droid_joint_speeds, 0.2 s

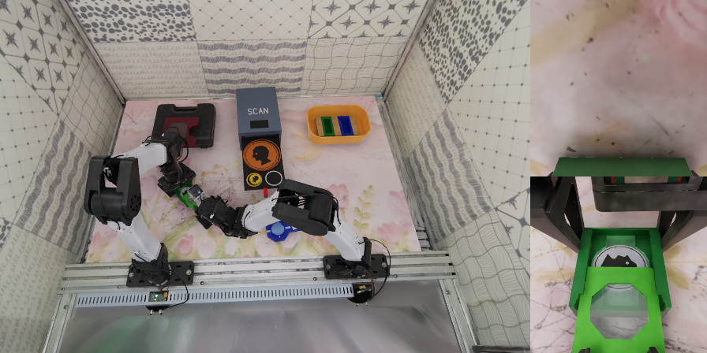R joints 73 126 68 26 22 13, 222 196 33, 59 63 -51, 73 -69 0, 30. L joints -7 102 59 -47 -1 -53, 296 271 19, 1 -1 -100, 72 -69 1, 70. Camera -187 -10 941, 49 -2 -87, -4 -100 0

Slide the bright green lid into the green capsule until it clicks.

[-0.05, 0.15, 0.23, -0.07, -0.03, -0.04, 0.80, 0.00, 0.00, 0.00, 0.00, 0.00, 0.00, 0.34]
